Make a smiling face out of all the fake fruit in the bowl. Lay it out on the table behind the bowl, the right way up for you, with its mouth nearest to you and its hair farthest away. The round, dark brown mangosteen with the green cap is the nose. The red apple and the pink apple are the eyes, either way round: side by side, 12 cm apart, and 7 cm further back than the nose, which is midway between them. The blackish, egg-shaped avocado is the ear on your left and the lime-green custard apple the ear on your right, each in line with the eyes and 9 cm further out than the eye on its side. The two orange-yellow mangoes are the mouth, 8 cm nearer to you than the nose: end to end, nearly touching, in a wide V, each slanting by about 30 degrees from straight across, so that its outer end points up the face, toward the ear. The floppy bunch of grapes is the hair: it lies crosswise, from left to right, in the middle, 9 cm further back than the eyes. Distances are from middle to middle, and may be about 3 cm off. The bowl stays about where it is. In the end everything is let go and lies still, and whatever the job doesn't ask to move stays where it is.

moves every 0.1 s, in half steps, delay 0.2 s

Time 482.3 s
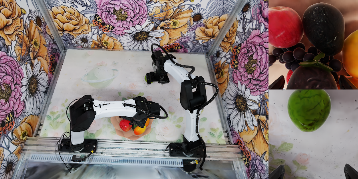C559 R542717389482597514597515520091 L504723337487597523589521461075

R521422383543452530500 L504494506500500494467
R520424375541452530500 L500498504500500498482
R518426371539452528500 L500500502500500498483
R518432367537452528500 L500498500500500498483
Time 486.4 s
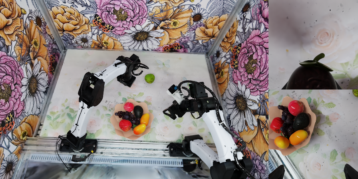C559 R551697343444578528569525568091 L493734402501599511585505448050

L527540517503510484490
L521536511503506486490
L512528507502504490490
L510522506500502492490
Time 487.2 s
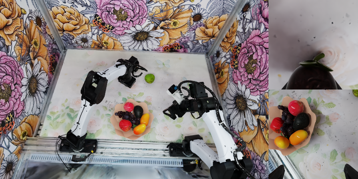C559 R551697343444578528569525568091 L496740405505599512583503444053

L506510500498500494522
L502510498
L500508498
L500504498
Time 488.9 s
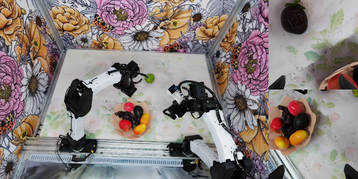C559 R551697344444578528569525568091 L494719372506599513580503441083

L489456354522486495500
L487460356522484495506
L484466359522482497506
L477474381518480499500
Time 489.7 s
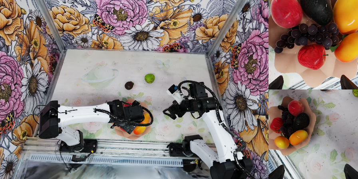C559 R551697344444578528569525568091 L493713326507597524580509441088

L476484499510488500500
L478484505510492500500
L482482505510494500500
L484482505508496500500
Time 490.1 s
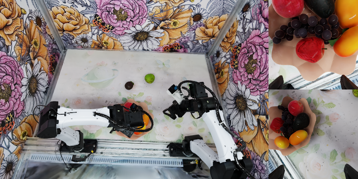C559 R551697344444578528569525568091 L492713324506596526583510445088

L484482505508498502500
L486484505506498500500
L492490504
L496494502
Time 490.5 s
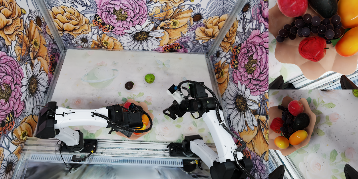C559 R551697344444578528569525568091 L491711324505596528584511447088

hold
hold
hold
hold
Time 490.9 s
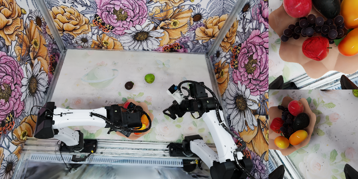C559 R551697344444578528569525568091 L490710325505595529584512447088

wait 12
L502520502506510494500
L500538504509520488500
L496554506513526483494
L498554510515528483494
L513538511513522483495
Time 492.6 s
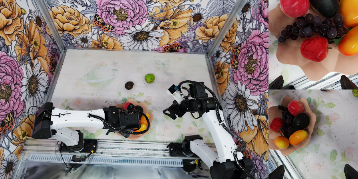C559 R551697344444578528569525568091 L488715324510595530581510442086

L519524511511518485500
L525532519509512488500
L523548525508506492500
L523566531506504496500
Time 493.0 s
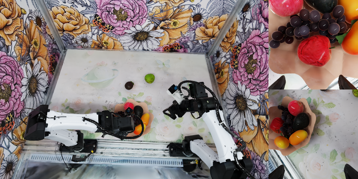C559 R551697344444578528569525568091 L489720325519593533576507435082

L526574537
L526568533
L525554527
L523540521502502494500
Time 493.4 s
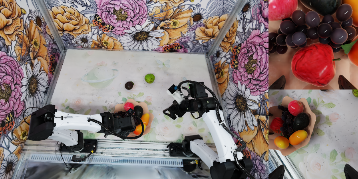C559 R551697344444578528569525568091 L490730329519592534575509434082

L519534517
L511528512
L504522506
L500516504
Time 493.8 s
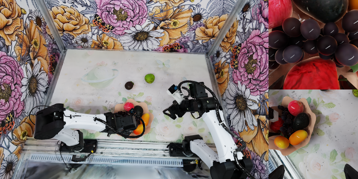C559 R551697344444578528569525568091 L493734331521591535575508434082

L498516502
L496518500498500502465
L496518500498500502465
L496516500498500502478
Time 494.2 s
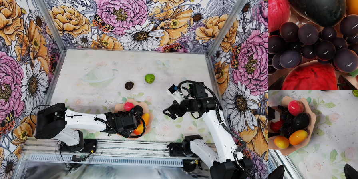C559 R551697344444578528569525568091 L494734332522591536575508434068

L494512498498500502480
L492510496498500502480
L492510496498500504480
L492490496
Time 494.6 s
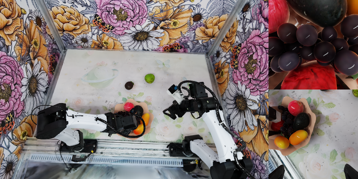C559 R551697344444578528569525568091 L495735332523590536575507434067

L490468496
L490436496
L492404496
L500368500
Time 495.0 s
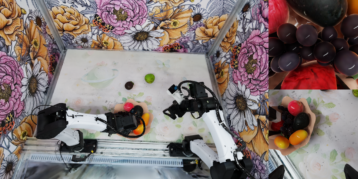C559 R551697344444578528569525568091 L493734331521591535574508434067

L504348502
L498386500
L488432499
L482472497
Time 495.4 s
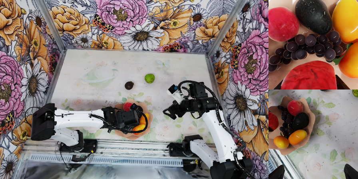C559 R551697344444578528569525568091 L495716332523591535574507434067

L488478499
L498474500
L504472502502500494490
L506472502502500492490
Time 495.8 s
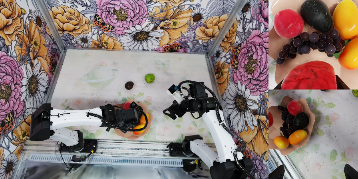C559 R551697344444578528569525568091 L493716331518592534574509433067

L510474502504500492490
L508484502502500494490
L504494502
hold
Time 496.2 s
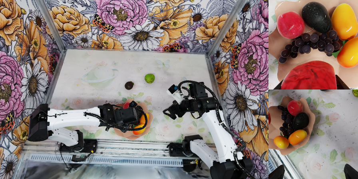C559 R551697344444578528569525568091 L493712331521591534574508434067

hold
L507500528
L513498555502502500490
R488502495498490492500 L524498597502506502490
R473506487497480484500 L538502620502512502490
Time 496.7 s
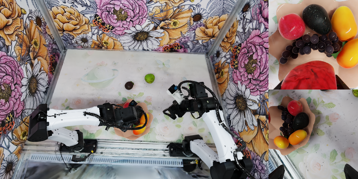C559 R551697343444578528569525568091 L493712337520591535576508435067

R453508478497466472494 L548504638500518502490
R443504477498458464494 L553504644502524500490
R439504477498454458490 L555502646502526498490
R441508477498452454493 L555502646502528498490
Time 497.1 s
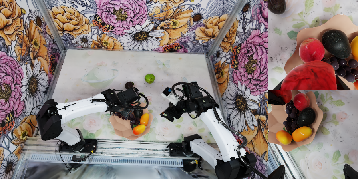C559 R543699339448584517557519580086 L496712357517592535576510435067

R443512475498452450490 L555502648502526498490
R445510472500450448493 L553504648502526500490
R445508470500448448490 L549506646502524500490
R447510470500446448493 L542510642500524502490
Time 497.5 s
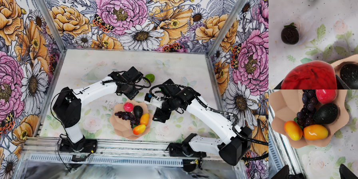C559 R530701335466594501534511593074 L503711382520592535571511430067

R449512468500444448490 L538524634498522504490
R452512466498442446493 L534540629496522506490
R460510468498446448491 L529576603494520506490
R469508469498450452494 L524606581492518506490
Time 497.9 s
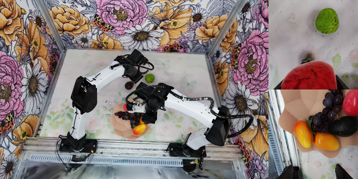C559 R515704329492599494502507600060 L511711411523590537565514425067

R485504477498458458495 L516626545492516506490
R499500478496466462500 L517626527494516504490
R511498485497476470500 L517600517498514502490
R517498487497484474500 L519582517502510498490
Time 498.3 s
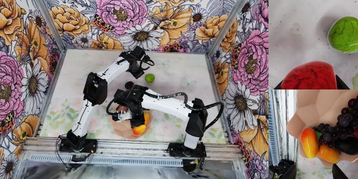C559 R507705326508599493483508598054 L512727418521593532560514421067

R524496491497490480500 L515570515502506496490
R522496493497492484500 L510566510
R522498493497494486500 L508554508
R520498493497496486500 L506546506
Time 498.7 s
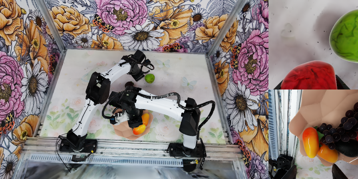C559 R507705326512599493479509597054 L513732420522592533558515420067

R518498493499496488500 L506538504
R518498495499496488500 L504536502
R516498495498496490500 L502538500
R512500497498498492500 L502538500
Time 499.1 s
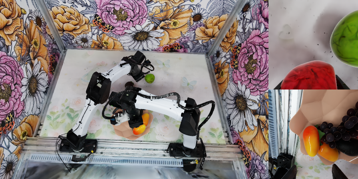C559 R508705325514599493478510597054 L514733420522592533558515420067

R508500498 L502534500
L500524500
L500508500
hold
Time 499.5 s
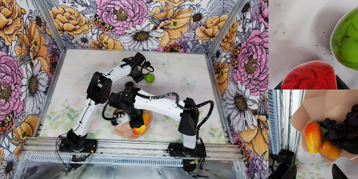C559 R509705325518598493478511597054 L514738420523592532557514419067

hold
hold
L498500498498500502527
L498500498498500502527
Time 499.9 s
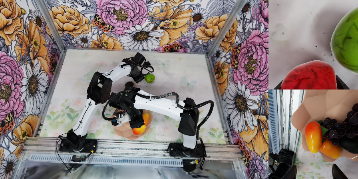C559 R510705325518598493478511597054 L514738421523592532557514419067

L498500498498500502520
hold
L498472494
L497442488
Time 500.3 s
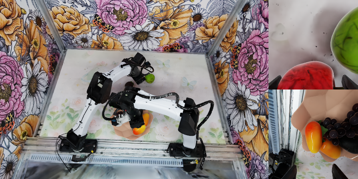C559 R510705325518598493478511597054 L514738420523592531557513419092

L491398476500496496500
L487358469502492492500
L453354438501486484500
L422358413501480478500
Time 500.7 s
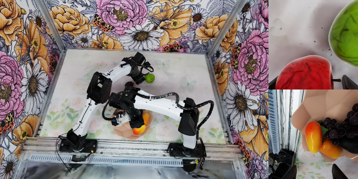C559 R510705325518598493478511597054 L512733417521594528558511419092

L395386393499474474500
L394404407503470470500
R494504510504514504500 L402420414505470468500
R489506521508526506500 L406426414505470468500
